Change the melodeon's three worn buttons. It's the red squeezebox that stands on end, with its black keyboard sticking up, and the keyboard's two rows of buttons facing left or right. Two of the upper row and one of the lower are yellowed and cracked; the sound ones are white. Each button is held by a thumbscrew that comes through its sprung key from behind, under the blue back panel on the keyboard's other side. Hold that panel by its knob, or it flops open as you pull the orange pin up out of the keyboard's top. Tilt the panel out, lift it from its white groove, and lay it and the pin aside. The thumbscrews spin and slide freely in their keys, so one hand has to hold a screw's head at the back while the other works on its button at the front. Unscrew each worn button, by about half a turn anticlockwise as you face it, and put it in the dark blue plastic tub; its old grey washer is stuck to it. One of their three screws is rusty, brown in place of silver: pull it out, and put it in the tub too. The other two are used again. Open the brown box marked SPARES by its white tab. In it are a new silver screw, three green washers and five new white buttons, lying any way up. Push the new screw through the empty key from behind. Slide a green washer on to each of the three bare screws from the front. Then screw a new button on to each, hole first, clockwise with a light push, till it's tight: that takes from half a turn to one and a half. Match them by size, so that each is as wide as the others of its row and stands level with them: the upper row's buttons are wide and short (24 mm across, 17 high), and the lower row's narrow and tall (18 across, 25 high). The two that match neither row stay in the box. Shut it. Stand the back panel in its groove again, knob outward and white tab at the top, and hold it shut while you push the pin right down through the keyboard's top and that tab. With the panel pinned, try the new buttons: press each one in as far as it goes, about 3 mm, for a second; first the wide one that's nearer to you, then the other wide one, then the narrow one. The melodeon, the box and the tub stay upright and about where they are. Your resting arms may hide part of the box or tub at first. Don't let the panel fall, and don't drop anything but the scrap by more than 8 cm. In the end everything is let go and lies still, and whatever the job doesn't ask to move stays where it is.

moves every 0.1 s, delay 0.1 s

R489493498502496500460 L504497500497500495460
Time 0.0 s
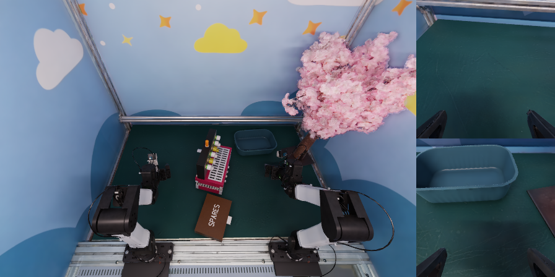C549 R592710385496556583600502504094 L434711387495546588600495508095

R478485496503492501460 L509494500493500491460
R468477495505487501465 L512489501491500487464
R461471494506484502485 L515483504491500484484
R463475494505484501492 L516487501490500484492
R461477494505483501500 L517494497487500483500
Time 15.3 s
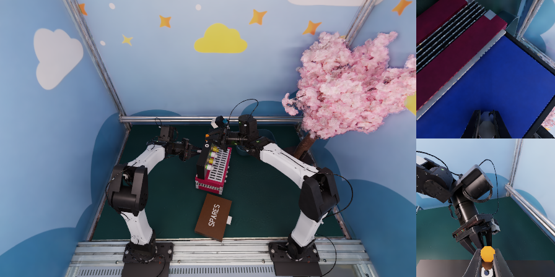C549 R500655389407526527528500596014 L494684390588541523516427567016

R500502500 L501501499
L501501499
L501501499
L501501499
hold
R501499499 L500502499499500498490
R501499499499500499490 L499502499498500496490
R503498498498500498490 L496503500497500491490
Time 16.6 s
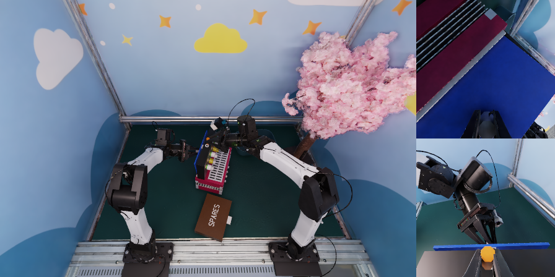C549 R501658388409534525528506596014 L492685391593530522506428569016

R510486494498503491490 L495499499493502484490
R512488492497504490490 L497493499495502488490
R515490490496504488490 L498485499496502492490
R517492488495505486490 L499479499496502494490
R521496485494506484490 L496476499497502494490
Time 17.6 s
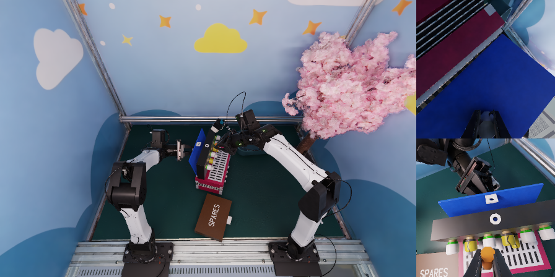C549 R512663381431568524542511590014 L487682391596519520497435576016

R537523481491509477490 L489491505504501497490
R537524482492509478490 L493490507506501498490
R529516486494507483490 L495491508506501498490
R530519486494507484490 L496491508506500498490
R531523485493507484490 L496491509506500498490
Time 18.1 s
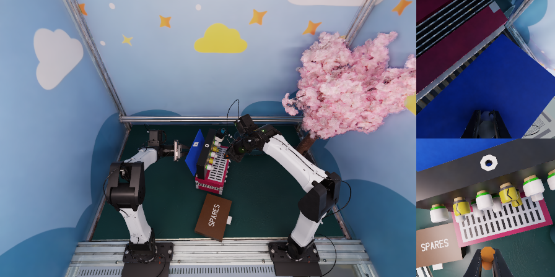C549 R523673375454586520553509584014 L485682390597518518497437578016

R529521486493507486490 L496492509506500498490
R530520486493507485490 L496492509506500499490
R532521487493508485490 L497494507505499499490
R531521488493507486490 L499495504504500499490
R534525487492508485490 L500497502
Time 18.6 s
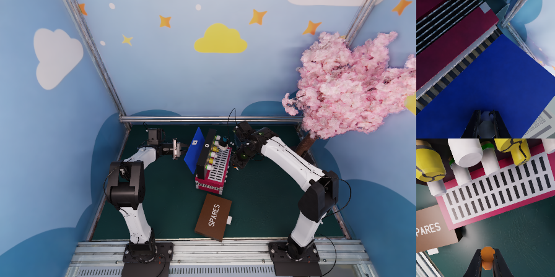C549 R534685369474596512560506580014 L484680392597515519496433574016

R535525488492508485490
R535526489492508485490
R537527490491508485490
R537529490491508485490
R537531490490508485490
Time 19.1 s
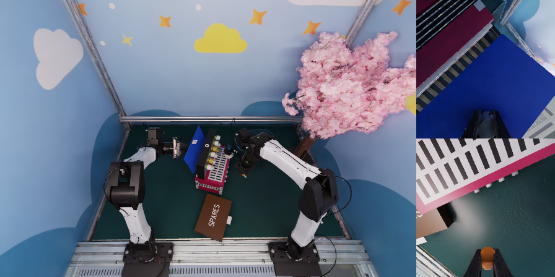C549 R543693366488599505565504576014 L484679392597514519496432574016

R539532489489507485490
R539531489489507485490
R538529489489507486490
R539529488489506486490
R539529488488506486490
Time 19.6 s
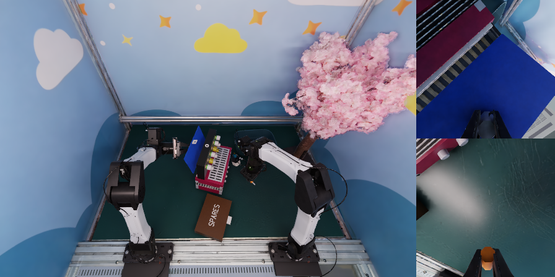C549 R555706362504600493571502570014 L484679392597514519496433574016

R535524489490505488490
R534523491490505489490
R532520491491504490490
R528518493492503491490
R521516494494502493490
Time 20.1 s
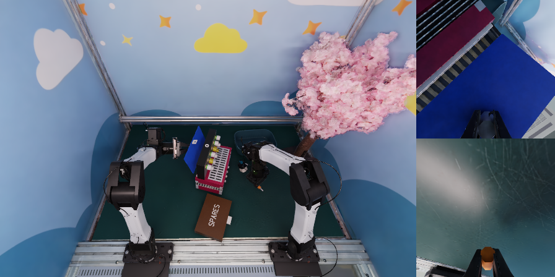C549 R567717359515597480576502565014 L484679393597514519496433574016

R514514495496500495490
R510513496497500496490
R508512496497499497490
R507508497498500498490
R507507496498500498490
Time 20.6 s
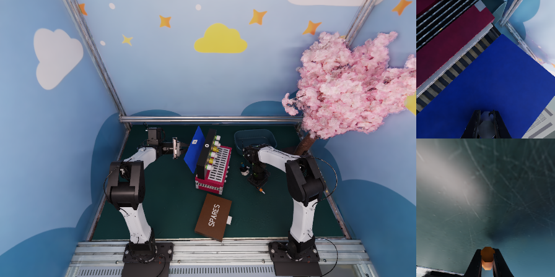C549 R569723359518596477577501564014 L484679392597514519496433574016

R507506496498500498490
R507508496497500498490
R507506496497500498490
R507506496497500498490
R507506495497499498490
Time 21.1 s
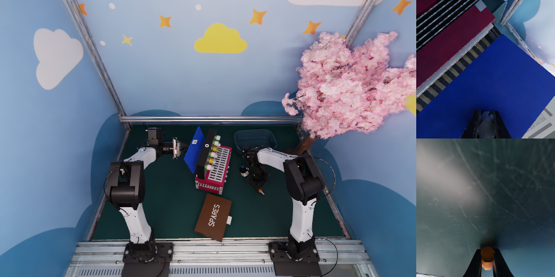C549 R569726359518596477577501564014 L484679392597515519496433574016

R507505495497499498490
R507505495497499498490
R507505495497500498490
R507505495497500498490
R507505495497500498490
R507505495497500498490
R507505495497500498490
R507505495497500498490
R507505495497500498490
R507505495497500498490 L500501500500499501490
R507505495497500498490
R507505495497500498490 L499502500501499503490
R507505495497500498490 L498503500501500504490
R507505495497500498490 L498503500502500505490
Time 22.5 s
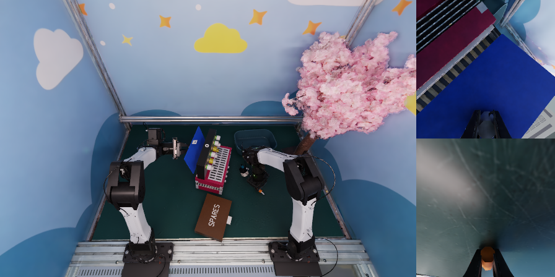C549 R569726359518596477577501564014 L484681392597516519496434575016

R507505495497500498490 L497501502504500505490
R507505495497500498490 L496502503505500507490
R507505495497500498490 L495504503505500508490
R507505495497500498490 L493505504505500511490
R507505495497500498490 L492508503505500513490
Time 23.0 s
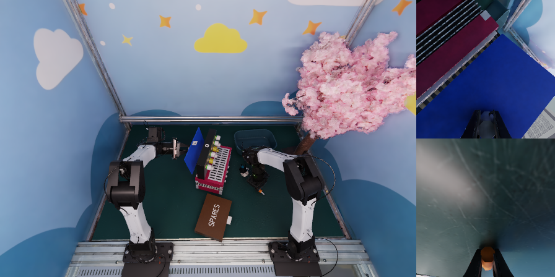C549 R569726359518596477577501564014 L483682393596522519501432573016

R507505495497500498490 L490512503506501517490
R507505495497500498490 L488516502507501520490
R507505495497500498490 L486519502507501524490
R507505495497500498490 L484521502508501526490
R507505495497500498490 L483521503508501527490
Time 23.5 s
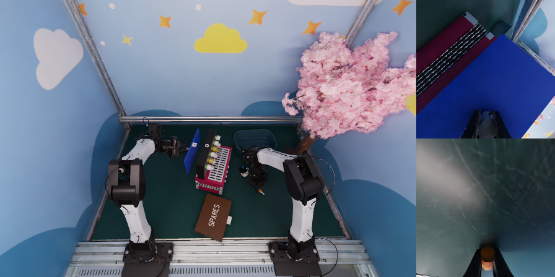C549 R569726359518596477577501564014 L479686395588543522518429568016

R507505495497500498490 L483521503508501528490
R507505495497500498490 L484521503508502528490
R507505495497500498490 L484519504508502528490
R507505495497500498490 L484517505509502528490
R507505495497500498490 L486515505510503529490
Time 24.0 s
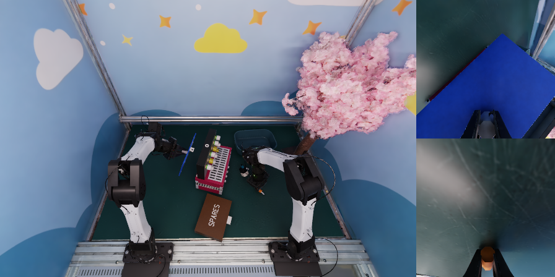C549 R569726359518596477577501564014 L471695396570566526539433563016

R507505495497500498490 L485514505510503529490
R507505495497500498490 L484512505510502529490
R507505495497500498490 L483510506511502529490
R507505495497500498490 L482510506511502530490
R507505495497500498490 L482509506512502530490
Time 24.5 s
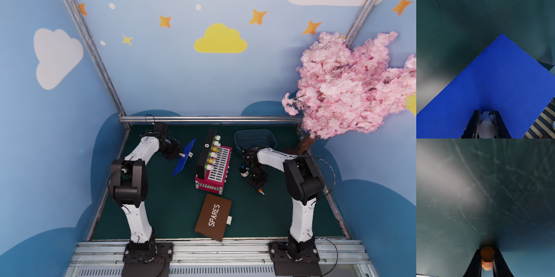C549 R569726359518596477577501564014 L466704397546584530560446558016

R507505495497500498490 L481507507513502530490
R507505495497500498490 L480504509514502530490
R507505495497500498490 L479501511514502530490
R507505495497500498490 L479499513515502530490
R507505495497500498490 L479498513515502530490
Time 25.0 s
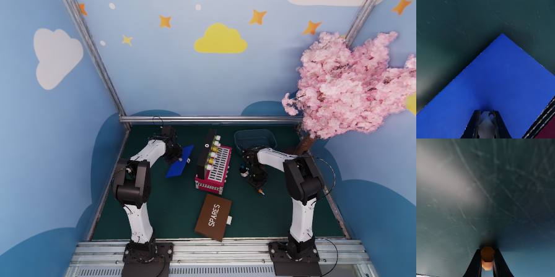C549 R569726359518596477577501564014 L461712398519592535577464553016

R507505495497500498490 L478499513515501530490
R507505495497500498490 L478498513515501530490
R507505495497500498490 L481498513514501525490
R507505495497500498490 L484499513512500521490
R507505495497500498490 L488495512510500515490
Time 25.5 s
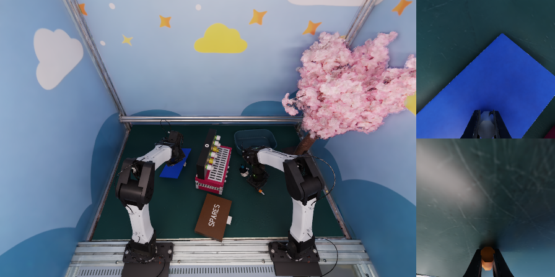C549 R569726359518596477577501564014 L455717399494590544586482549016

R507505495497500498490 L491498510508500511490
R507505495497500498490 L494502507506500508490
R507505495497500498490 L495506505504501506490
R507505495497500498490 L497506504503501506490
R507505495497500498490 L497507504503501505490
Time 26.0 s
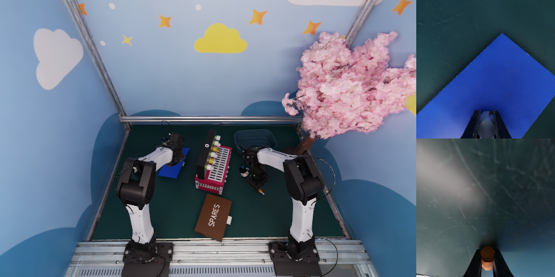C549 R569726359518596477577501564014 L454718401490587548586484548016

R507505495497500498490 L497507504503500505490
R507505495497500498490 L497508503503500505490
R507505495497500498490 L497505504503500505490
R507505495497500498490 L497504503502500505490
R507505495497500498490 L497503501501500505490
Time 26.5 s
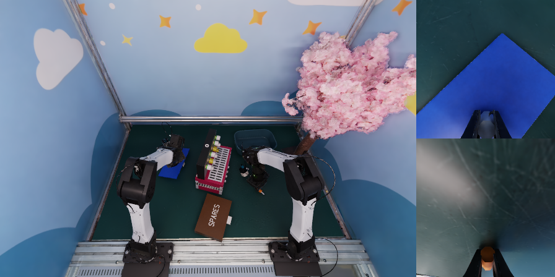C549 R569726359518596477577501564014 L454720402490587549586483548016

R507505495497500498490 L497503501501500505490
R507505495497500498490 L496502500501500505490
R507505495497500498490 L497502500501500505490
R507505495497500498490 L497502500501501505490
R507505495497500498490 L498501500500501504490
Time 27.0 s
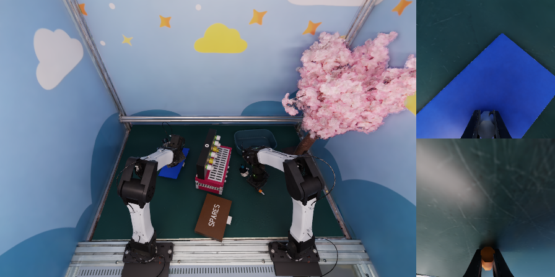C549 R569726359518596477577501564014 L453720402488586550587485548016

R507505495497500498490 L498501500
R507505495497500498490
R507505495497500498490
R507505495497500498490
R507505495497500498490
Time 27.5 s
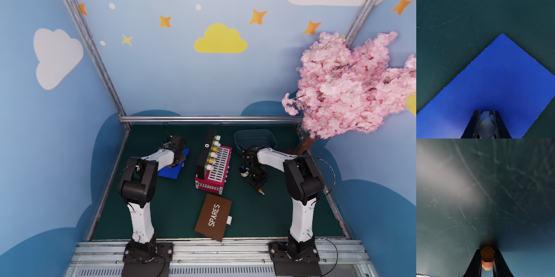C549 R569726359518596477577501564014 L453721402486586550587487547016

R507505495497500498524 L499500499500500500525
R507505495497500498524 L499500499500500500525
R507505495497500497519 L500500499500500500520
R508505497498500497500
R508505497498500497500
R508505497498500497500
R507499497498500497500 L501495496
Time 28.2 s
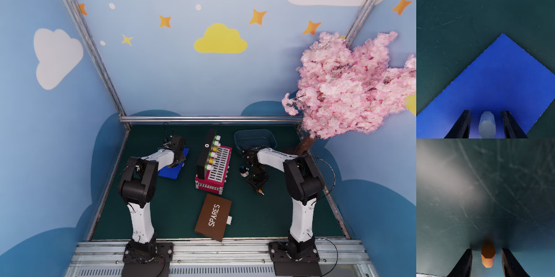C549 R569726358518596477577501564036 L453721402486586550587487547039

R507492497498500497500 L503489494
R506482497 L505479489
R504471497498501499500 L507469486501500498500
R497468497497504504500 L508467486500499495500
R491467500498507509500 L507471489499499492500
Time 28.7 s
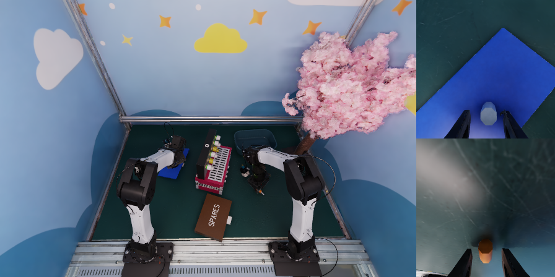C549 R570724359519595475577501563036 L454717399486586549588488546039

R484467499498511515500 L508480490497499488500
R478466499497513519500 L510482492496499486500
R473463499498515522500 L514476494496499481487
R469461500498517524500 L514469496496498478487
R468460500498518525500 L516466494495498475492
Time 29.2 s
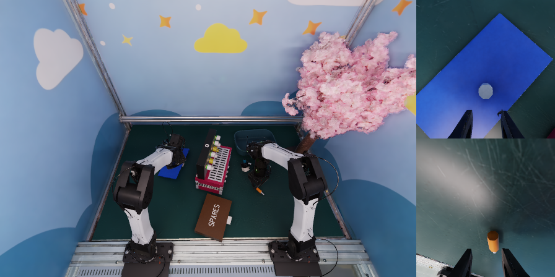C549 R565719360498596471584518552036 L457715395498591542586480547027

R467460500497518526500 L519465491494498473500
R466460501497518526500 L521466487492499471500
R465459502497518526500 L522467486491499470500
R464457503498518527500 L522466486491499469500
R464456505499518527500 L523465485491499469500
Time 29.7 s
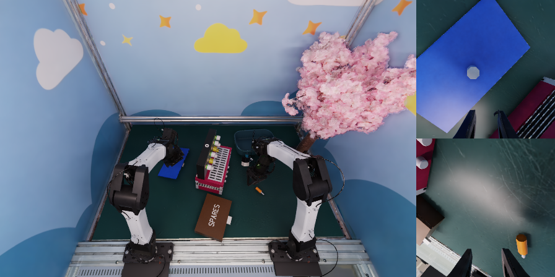C549 R557714360470591470585540534036 L461709392521592534578464551027

R465456506500519528500 L524463485491500469500
R466459505499519528500 L524462485491500469500
R466460504499518528500 L524461486491500469500
R466460506499518528500 L523461485491500469500
R466458508500518528500 L523462485490500468500
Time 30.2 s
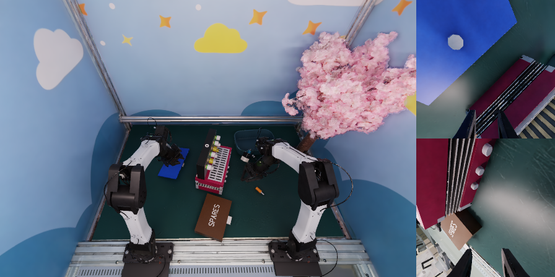C549 R545706361439576479575564512036 L468701387551583522562446557027

R466457509500518528500 L523462485490500468500
R467456511500517528500 L523462486490500468500
R467456511501517528500 L523463486489500468500
R469456511501515527500 L522463486489500468500
R469455510502514526500 L521464486488500467500
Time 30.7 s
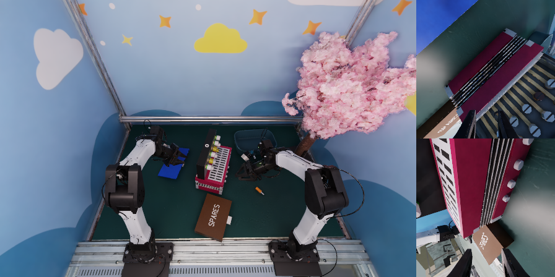C549 R536701361418557494558581492036 L475693383575564515543435563027

R471454512503512525500 L520465486487500467500
R473455512504511523500 L519468484486500467500
R475455512505510522500 L519470483485500467500
R476455511505509521500 L518470484485500467500
R478455510506508521500 L515468488487500470500
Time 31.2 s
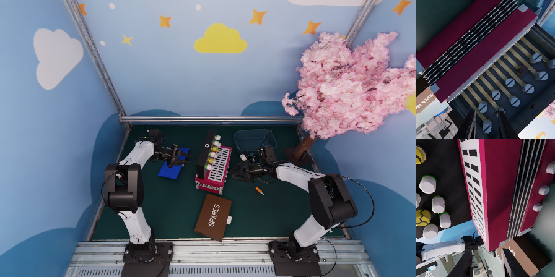C549 R529698363410542507540590482036 L481686378590542508524434571027

R478454510506508521500 L513466491490500472500
R479453509507508521500 L513469493493501477500
R479452509508509520500 L513471493495502481500
R481452510508510520500 L516471494498505486500
R482454510508511520500 L519473494500507489500
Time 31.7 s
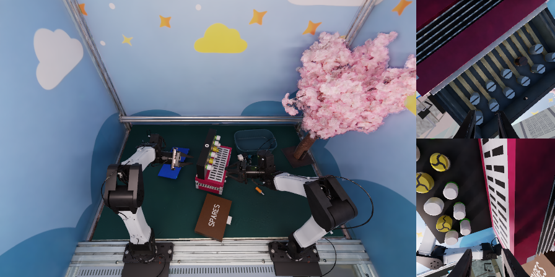C549 R522693365405525518521595476036 L485684376597522507508439579027

R483457510507511519500 L520476493500508491500
R484461510506510518500 L518479495500507492500
R485464509506508515500 L512481497499505492500
R487466509506507514500 L507484498498503493500
R487470507506504511500 L504485500498502493500
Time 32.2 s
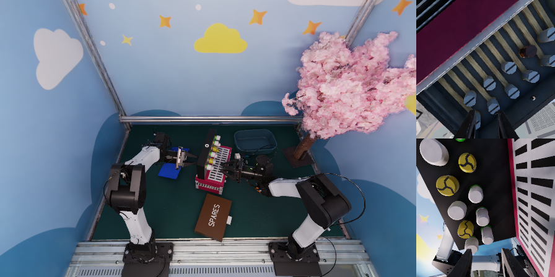C549 R515686367405509530502597476036 L491681374598519501512438577027

R487475506506502508500 L503486499498502493500
R487477505506500506500 L503486499498502494500
R488475506507499506500 L503486498497502494500
R487473506508499506500 L502488498498502494500
R487473506508498506500 L502490498498502496500
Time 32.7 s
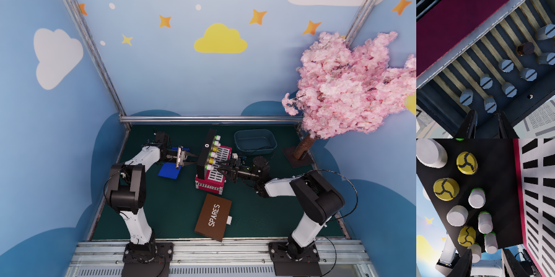C549 R512686368405507531499597475036 L491679375599516500510438578027

R486473505508498505500 L501494499499501497500
R489474505508498505500 L501497499
R492474503508499505500
R494476502507499505500 L500502499
R494476502507499505500 L500502499
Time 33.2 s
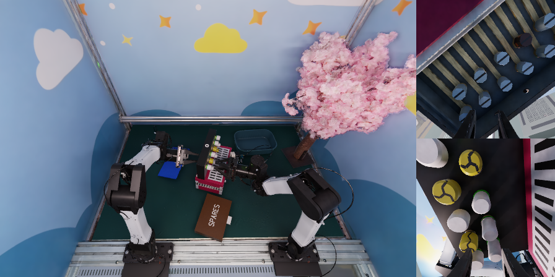C549 R510686369405506530498597475036 L491677375599513499509439578027

R494477502507499504500 L499502499
R494477502507499504500 L500502499
R495479501506499504500 L500502499
R498484500505500503500
R498489499503499502500
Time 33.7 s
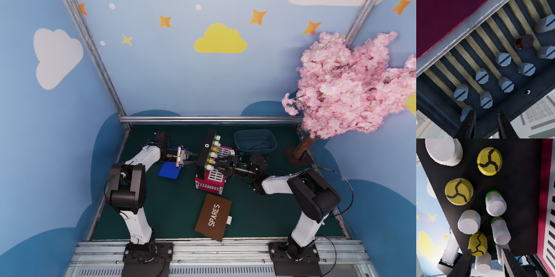C549 R508682370405502530496598480036 L491678374599513499509439579027

R499492498
R500494498
R501496499
R501497499
R501498499
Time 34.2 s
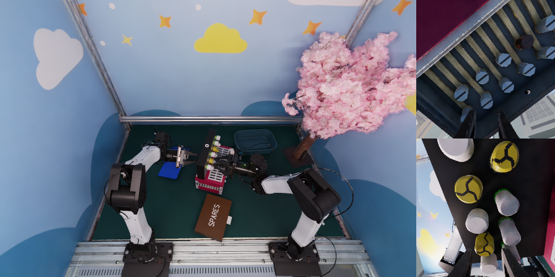C549 R508680370405501530495598481036 L491678374599513499509439579027

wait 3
R501502500
R501502500
R500502500
hold
R500502500
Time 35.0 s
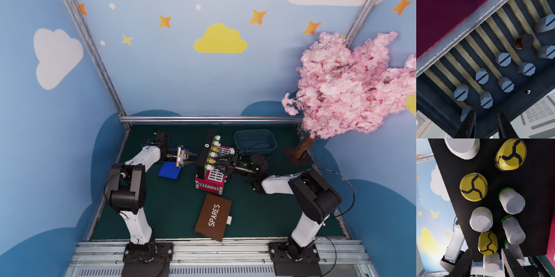C549 R508680370404500530495598482036 L491677374599513499509439578027

R501502501
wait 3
R499501500 L501500500
L503500499499501500500
R498501500500499500500 L506501499499502500500
R498502501 L508501499500503500500
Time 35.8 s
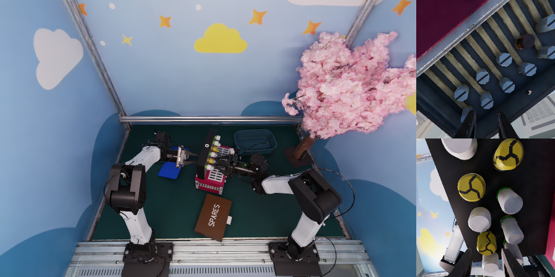C549 R508680370404501529495598481036 L492678374599513498510439578027

R498502501 L507501500
R498502501 L505501502
R498502502500499500500 L504501504500501500500
R497502502 L505502504
R497502502 L507502504500502500500
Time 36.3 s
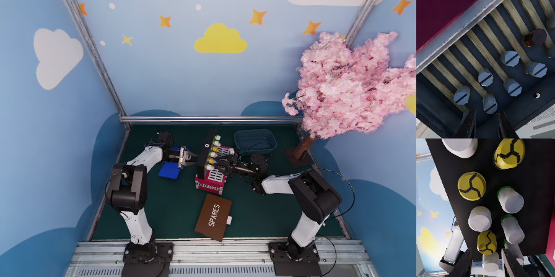C549 R508679370404500529495598482036 L495678373599513496512439578027

R497505502 L508503504
R496506501 L507503504500503500500
R496505501499499500500 L507503505
R495503501 L507503505
R494502501500498500500 L508502503500503500500
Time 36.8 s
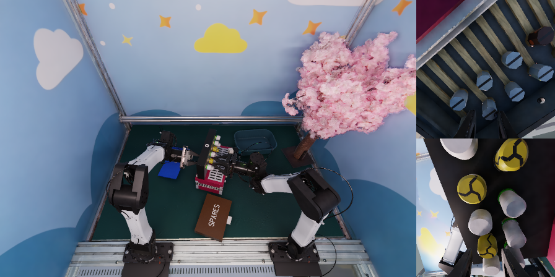C549 R507680371404501528495598481036 L497678372599514494514439578026

R494501500 L507501503
R494501500 L506501503
R495503499 L505500503501502498500
R496505499 L504499503501502497500
R497506499 L504500503501502497500
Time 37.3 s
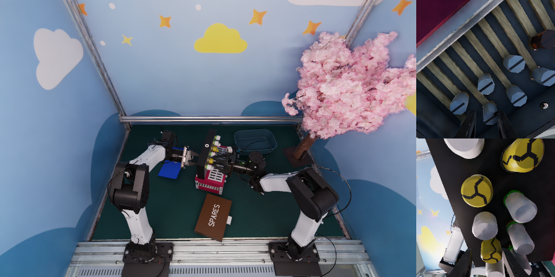C549 R506679371404499527494598482036 L497678373599516493515440578026

R498506499 L504499503501502497500
R498505500 L504499503501502497500
R498504500 L502498502
R499502500 L500497502
L499497501
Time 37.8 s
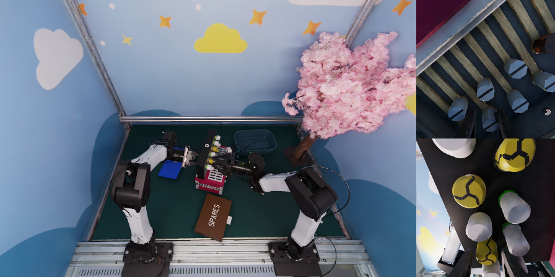C549 R505680371404500527495598481036 L499679373599515492516440578026

L499497501
L499497500
L499497500
R500501500501500500465 L499497500500500499483
R500501500501500500465 L499497500500500499483
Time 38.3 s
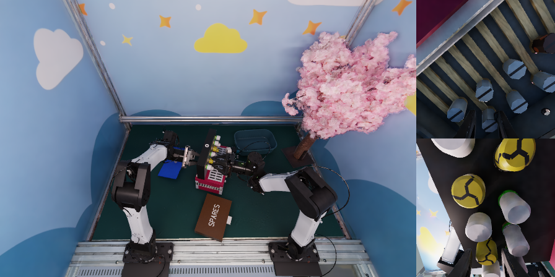C549 R505680371404500527495598482030 L499679373599514491515439577022

R500502500500500500478 L499500500499500500492
R500502500500500500478 L499501499498500501495
R500502500500500500478 L499500499499500501494
L500500499499500500494
R500502500520500494490 L501500499499500500504
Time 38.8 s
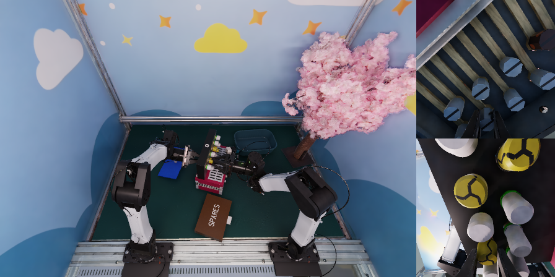C549 R505680371404500526495598482024 L499678373599513491515438577016

R500502499541501489490
R501502499558501485490
R501502499566501483490
R501502499570501481490
R501502499573501481490
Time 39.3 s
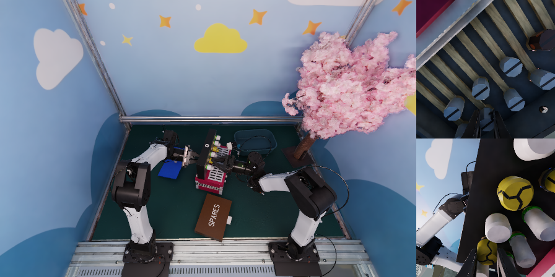C549 R505680372404499526508594533024 L499678373599513491515438577016

R501502499574501480490
R501503499574502480490
R501503499574501480490
R501503499574501480490
R501503500574502480490
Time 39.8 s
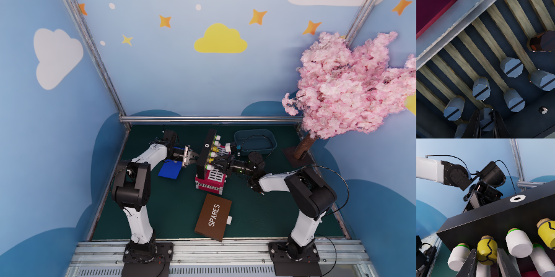C549 R506679373403499526525529592024 L499678373599513491515439578016

R501502500574502480490
R501502500573502480490
R501502499573501480490
R501502499573501480490
R501502499573501480490
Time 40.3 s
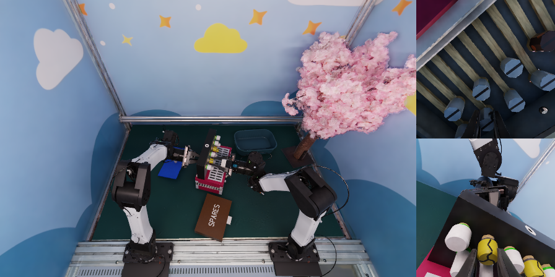C549 R506677373403500526519433572024 L499678373599513491515439577016

R501502500573502480490
R501502500573502480490
R501502500573502480490
R501502499572502480490
R502502499552501485490
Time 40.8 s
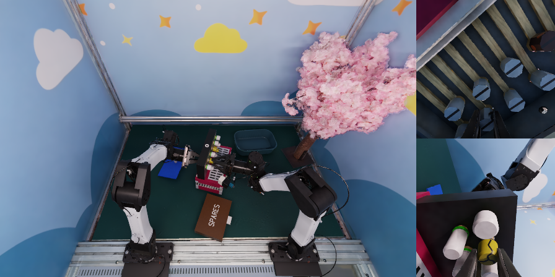C549 R506676372403500525498400491024 L499678373599513491515439577016

R503502499531501491490
R505502498515501495490
R507501498506501497490
R509501497
R511502495
